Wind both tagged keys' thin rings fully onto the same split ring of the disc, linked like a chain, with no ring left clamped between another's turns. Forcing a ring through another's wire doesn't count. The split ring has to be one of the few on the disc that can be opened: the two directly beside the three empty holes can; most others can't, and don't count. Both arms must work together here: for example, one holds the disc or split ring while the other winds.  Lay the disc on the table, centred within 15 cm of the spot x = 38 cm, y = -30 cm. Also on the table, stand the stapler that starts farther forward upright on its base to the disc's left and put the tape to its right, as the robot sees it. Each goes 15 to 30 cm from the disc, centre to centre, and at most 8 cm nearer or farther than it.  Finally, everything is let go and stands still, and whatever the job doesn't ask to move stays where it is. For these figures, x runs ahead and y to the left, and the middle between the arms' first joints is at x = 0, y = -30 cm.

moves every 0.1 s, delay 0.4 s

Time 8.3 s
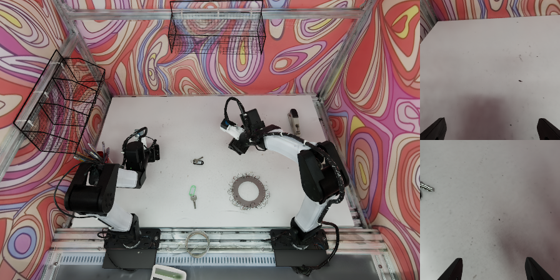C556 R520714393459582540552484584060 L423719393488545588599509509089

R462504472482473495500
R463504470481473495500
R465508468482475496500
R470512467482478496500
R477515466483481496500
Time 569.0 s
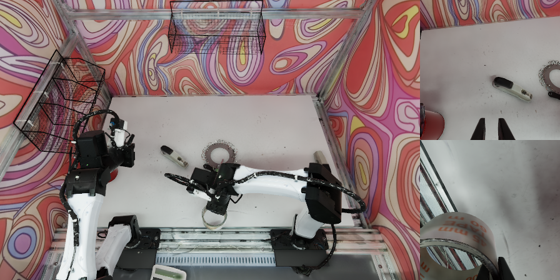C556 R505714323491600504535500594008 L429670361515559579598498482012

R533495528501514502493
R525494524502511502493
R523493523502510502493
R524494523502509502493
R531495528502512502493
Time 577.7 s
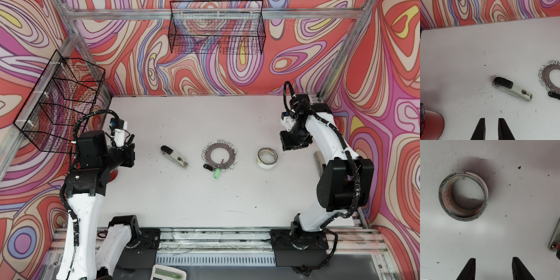C556 R574700374499599511599500517035 L429670361515559579598498482012

hold
hold
hold
hold
hold
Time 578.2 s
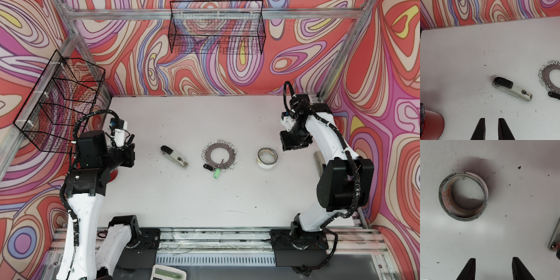C556 R574700374499599511599500517035 L429670361515559579598498482012

hold
hold
hold
hold
hold
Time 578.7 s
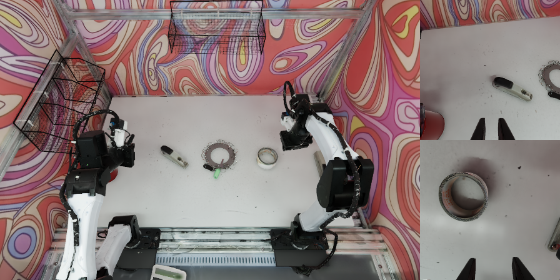C556 R574700374499599511599499517035 L429670361515559579598498482012

done
